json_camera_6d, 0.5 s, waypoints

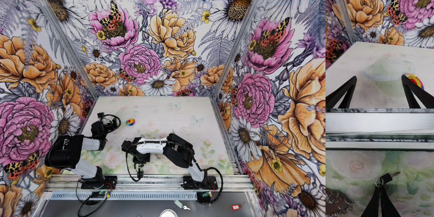R -125 350 830, 4 66 75, -100 3 2, 5. L -402 82 937, -7 -56 83, 99 -12 0, 93. Camera 875, 0 -65 -76
{"right": {"position": [-0.125, 0.350, 0.830], "rotation": [0.006, 0.751, -0.660, -0.999, 0.029, 0.023], "gripper": 0.005}, "left": {"position": [-0.402, 0.082, 0.937], "rotation": [-0.094, -0.820, -0.565, 0.993, -0.115, 0.003], "gripper": 0.093}}

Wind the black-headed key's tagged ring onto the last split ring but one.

{"right": {"position": [-0.125, 0.344, 0.821], "rotation": [-0.001, 0.829, -0.560, -1.000, 0.008, 0.015], "gripper": 0.005}, "left": {"position": [-0.402, 0.082, 0.936], "rotation": [-0.093, -0.819, -0.566, 0.993, -0.115, 0.003], "gripper": 0.093}}
